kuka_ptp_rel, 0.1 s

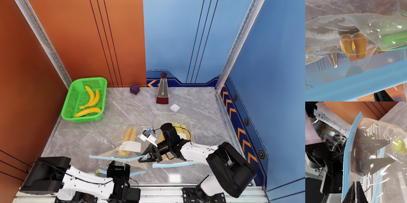R joints 38 83 30 21 -76 20, 122 -6 164, -43 89 -14, 61 17 -78, 3. L joints -93 92 42 -54 -68 85, 143 99 102, 93 4 -36, 2 98 18, 50. Camera -132 -63 880, 65 0 -76, 0 -100 0

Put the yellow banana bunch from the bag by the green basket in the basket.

R: GRIP(0.0)
L: PTP_REL {A1 1.24, A2 -1.40, A3 -1.49, A4 3.85, A5 0.13, A6 3.44}
